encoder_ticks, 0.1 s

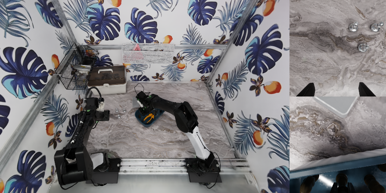R joints 46 133 108 -48 4 10, 373 56 43, 24 16 -96, 56 -83 1, 14. L joints 9 67 47 -40 5 8, 286 337 137, 49 0 -87, 0 -100 1, 60. Camera -140 47 875, 63 1 -78, 0 -100 -1
2567,3564,3282,1501,2091,2165,14,2146,2808,2578,1595,2104,2135,60

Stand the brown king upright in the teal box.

2565,3566,3275,1522,2090,2164,0,2146,2808,2578,1595,2104,2135,60
